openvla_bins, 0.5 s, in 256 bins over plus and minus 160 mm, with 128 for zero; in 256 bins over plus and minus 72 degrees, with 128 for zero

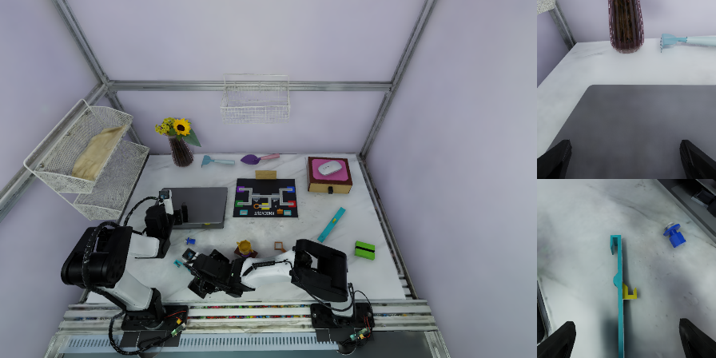R -230 317 801, -62 19 76, 47 -68 56, 91. L -394 109 953, -14 -46 87, 99 -3 14, 91. Camera 881, 1 -63 -78

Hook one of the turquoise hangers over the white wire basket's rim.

127 128 128 128 128 128 255 128 128 128 128 128 128 255
